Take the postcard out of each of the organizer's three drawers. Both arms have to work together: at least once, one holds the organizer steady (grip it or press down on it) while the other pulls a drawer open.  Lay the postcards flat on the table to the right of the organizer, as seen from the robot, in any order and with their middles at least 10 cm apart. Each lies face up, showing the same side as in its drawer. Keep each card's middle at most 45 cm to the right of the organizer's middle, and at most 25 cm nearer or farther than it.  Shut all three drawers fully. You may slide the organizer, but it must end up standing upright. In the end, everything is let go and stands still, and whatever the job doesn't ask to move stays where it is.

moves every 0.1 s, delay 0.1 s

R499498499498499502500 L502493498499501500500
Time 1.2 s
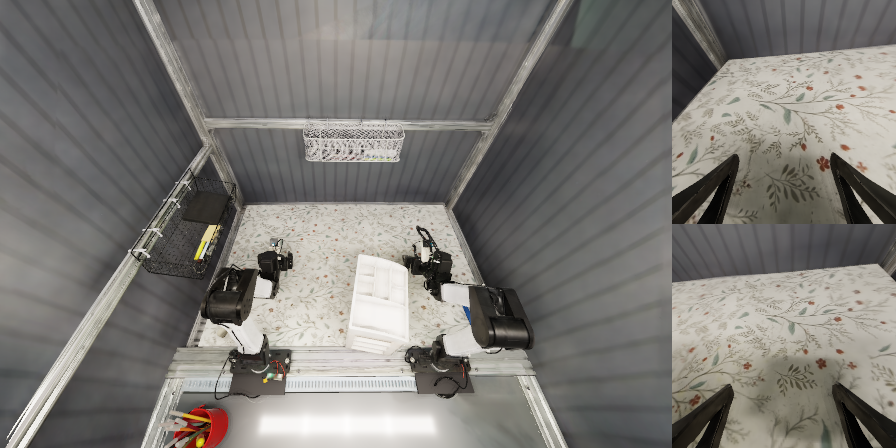C551 R587709377488550585599511508096 L434712384487546588599513508097

R498496498497498504500 L503486495497501499500
R495491496494496507489 L506472491495502498490
R493483497494494510489 L509462489494504498490
R491478498494493511494 L511464489493504497494
R489480496493492513490 L512470486489505497490
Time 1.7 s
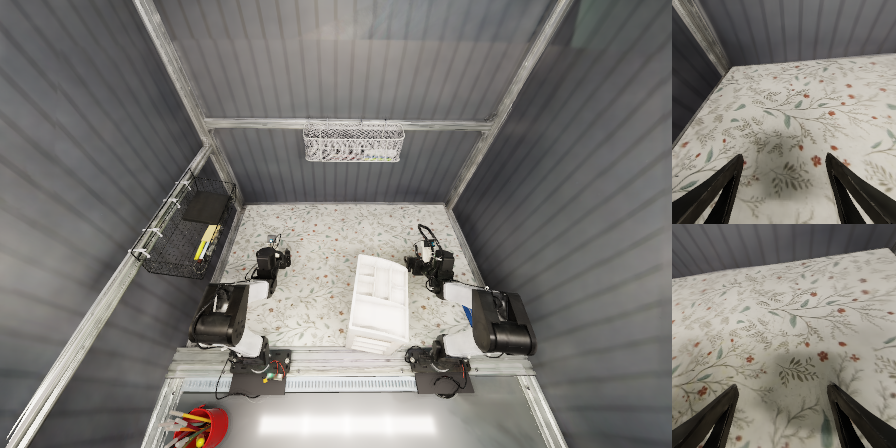C551 R587707375483555581598517509086 L435699382489546588599512506087

R487485492490491514490 L513477482486505497491
R486486490489491515495 L513475480484505497495
R488487492491492512500 L511483483487504497500
R487485491492492512491 L511481483487504497491
R487484491491492513491 L511481481486504497491
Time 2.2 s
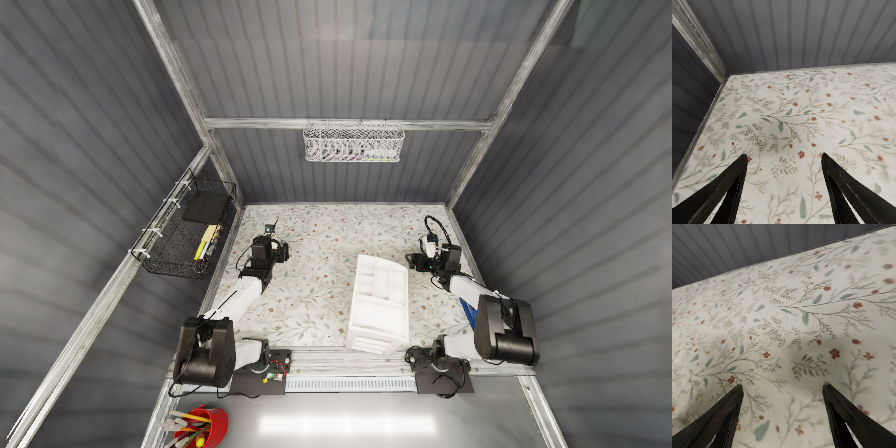C551 R584704373470561573594531513073 L439686378495555583600509500074

R487481491491491514494 L513471480487505497495
R489481493494493512500 L510473484491504497500
R488483491493492512491 L510474482490504497490
R486485489491492513492 L511476480488504497490
R486481490490491514495 L513468479488505497495
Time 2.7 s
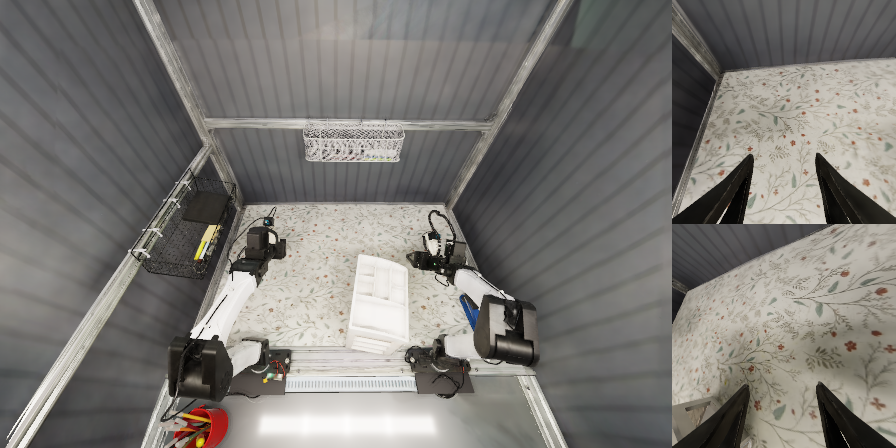C551 R582700371457564564588544515060 L442674373500564577600507495061

R488484492493492512500 L511473483491504497500
R487488489491492513492 L514476479490504498493
R486490486490491513492 L519479476489504498493
R485487487489490515500 L523472475489504497500
R484484488489489516493 L528474475490503498500
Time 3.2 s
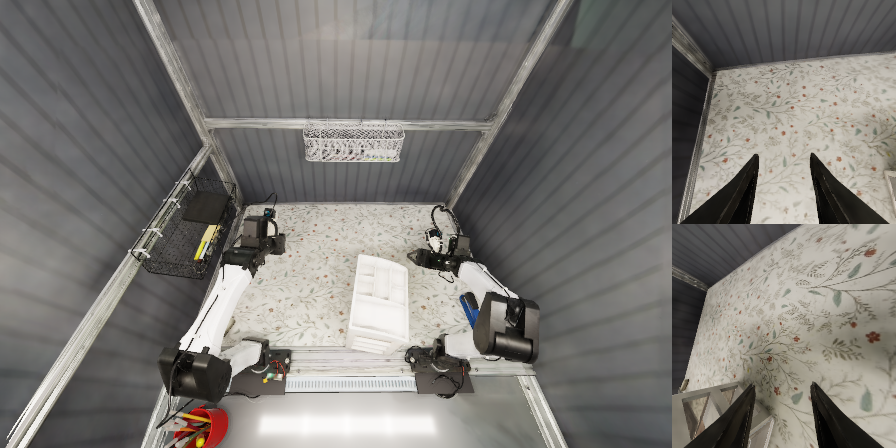C551 R579696369445564554581557514052 L449660368507569572599503488054

R483484486488489517494 L530482473489501499500
R483485484489490516500 L530492473488501500500
R483484483488490517494 L528497475489498501500
R482483482488489518494 L527498477492496502500
R484483485489490518500 L524499479494496502500
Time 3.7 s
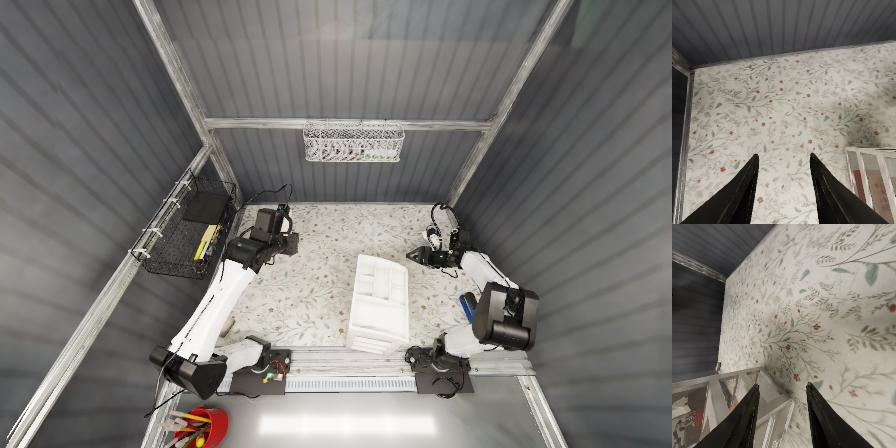C551 R575692365431561540570571513041 L465653359514575565598499480054

R483483483488490518495 L524499481495495502500
R482482482488490519495 L525497482496494502500
R483482483489491518500 L524497485497494502500
R483482483489492518500 L525497484497494502500
R483481483489492518500 L524497484498493503500
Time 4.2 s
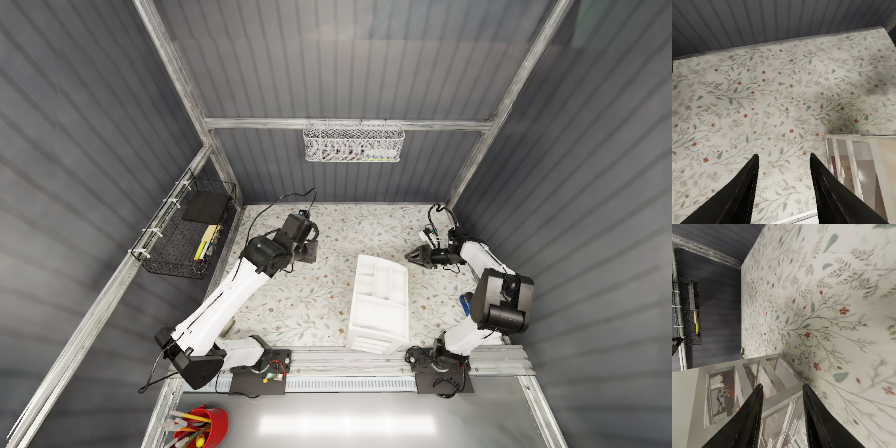C551 R571690362419553525557582509037 L479653352515578560598498478054

R484481486490493517500 L523496486498494503500
R485481487490493517493 L524496485498494503500
R485481487491494516493 L524496486498494503500
R486482488492495515500 L522496486499495503500
R487482489492495514500 L524497485499495503500
